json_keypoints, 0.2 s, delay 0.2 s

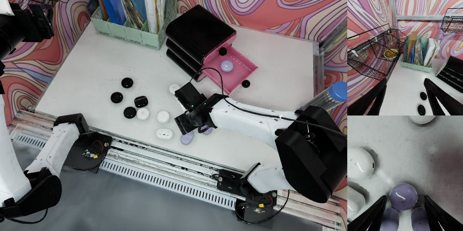R 176 -55 20, 21 20 -96, 72 -69 1, 70. L 198 362 387, 93 23 -27, 24 -97 0, 71. Camera -96 -66 696, 38 10 -92, 28 -96 0
{"right": {"points": [151.2, -78.9, 135.3, 143.5, -23.9, 19.7, 208.7, -86.5, 20.9]}, "left": {"points": [86.1, 334.3, 419.6, 209.2, 317.9, 386.9, 187.0, 406.6, 386.7]}}

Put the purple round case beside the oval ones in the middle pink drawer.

{"right": {"points": [153.9, -76.2, 125.8, 158.8, -28.8, 11.8, 201.7, -69.2, 12.1]}, "left": {"points": [85.9, 334.2, 419.7, 209.0, 317.7, 386.9, 186.7, 406.6, 386.6]}}
